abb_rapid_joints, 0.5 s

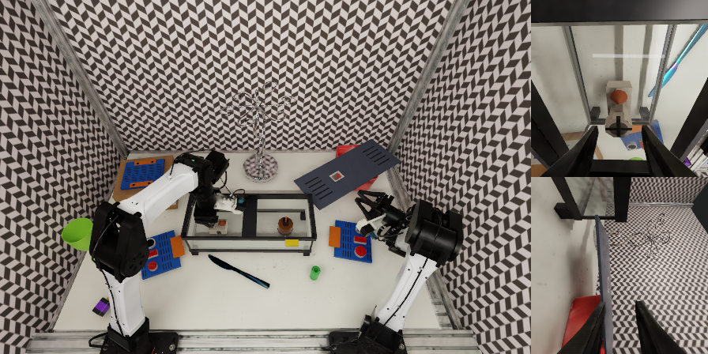R joints -30 126 47 85 -80 -85, 413 -350 123, 64 77 1, -2 1 100, 39. L joints -27 113 98 -74 -1 64, 343 136 122, 2 -1 -100, -100 1 -2, 54. Camera -119 -37 889, 63 0 -78, 0 -100 -1
T_ROB_R: MoveAbsJ [-29.6,125.5,46.5,85.5,-80.1,-85.2], vmax, fine, tool0;
T_ROB_R: g_MoveTo 39.2;
T_ROB_L: MoveAbsJ [-26.7,113.1,98.3,-73.5,-0.7,64.3], vmax, fine, tool0;
T_ROB_L: g_MoveTo 53.7;

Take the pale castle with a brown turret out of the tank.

T_ROB_R: g_MoveTo 39.6;
T_ROB_L: MoveAbsJ [-26.5,113.8,94.7,-69.3,-0.7,64.5], vmax, fine, tool0;
T_ROB_L: g_MoveTo 53.6;
